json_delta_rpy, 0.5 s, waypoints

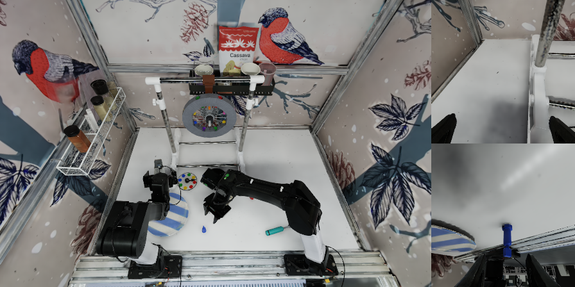R 171 93 75, -32 34 -88, -69 -73 -2, 43. L 379 337 98, 89 28 -36, 25 -96 -12, 99. Camera -93 87 894, 63 -2 -77, -1 -100 1

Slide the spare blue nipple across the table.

{"right": {"position": {"x": -7.9, "y": 7.1, "z": 8.2}, "rotation": {"roll": 0.8, "pitch": 1.4, "yaw": 1.9}, "grip": 0.45}}
